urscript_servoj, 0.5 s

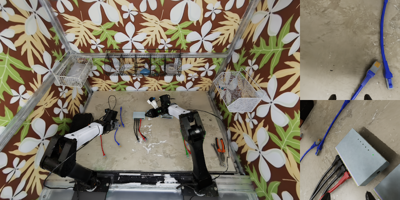R joints 20 132 96 -19 -48 -5, 456 3 72, 8 83 -55, 68 -45 -58, 42. L joints -16 89 49 -21 -19 -32, 353 254 77, 52 17 -84, 33 -94 1, 29. Camera -97 -48 886, 65 4 -76, 4 -100 -2
servoj([0.3469, 2.3102, 1.6746, -0.3373, -0.8326, -0.0825]) # right
rq_move(144) # right
servoj([-0.2806, 1.5458, 0.8553, -0.3641, -0.3245, -0.5580]) # left
rq_move(178) # left

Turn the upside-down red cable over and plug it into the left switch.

servoj([0.3334, 2.1767, 1.4776, -0.0363, -0.8994, 0.2356]) # right
rq_move(143) # right
servoj([-0.0780, 1.4322, 0.7747, -0.4930, -0.1854, -0.4278]) # left
rq_move(175) # left
